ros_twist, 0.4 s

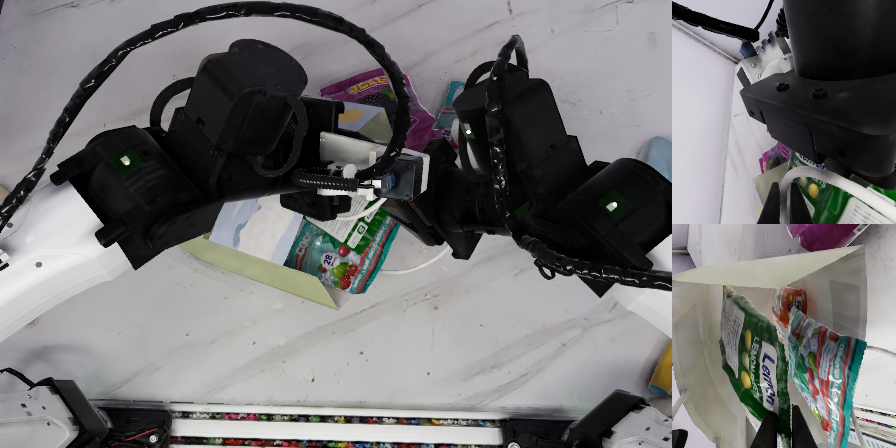R 234 -49 221, 29 63 -72, -41 -60 -69, 11. L 263 -32 273, 38 -73 -57, -80 5 -59, 4. Camera -2 -4 788, 35 1 -94, 3 -100 0

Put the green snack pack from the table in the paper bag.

right_twist: {linear: {x: 0.001, y: -0.001, z: 0.003}, angular: {x: 0.01, y: -0.01, z: 0.00}}
right_gripper: {position: 0.028}
left_twist: {linear: {x: -0.005, y: 0.002, z: 0.000}, angular: {x: 0.00, y: 0.03, z: 0.00}}
left_gripper: {position: 0.001}
